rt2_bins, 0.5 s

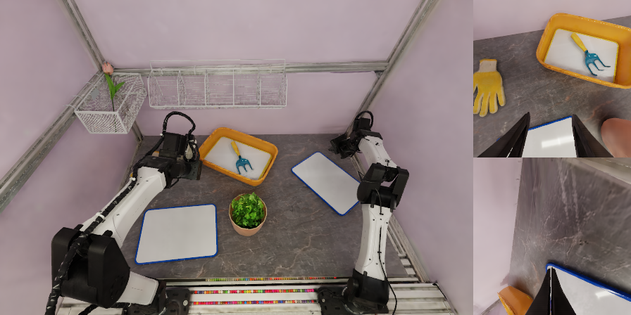R 613 -423 49, 54 20 -82, -71 -42 -57, 0. L 400 219 191, 59 -13 -80, -21 -98 0, 58. Camera -45 56 793, 63 -1 -77, -1 -100 0

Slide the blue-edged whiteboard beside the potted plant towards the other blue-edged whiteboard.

0 122 125 110 128 129 128 255 128 128 128 128 128 128 94
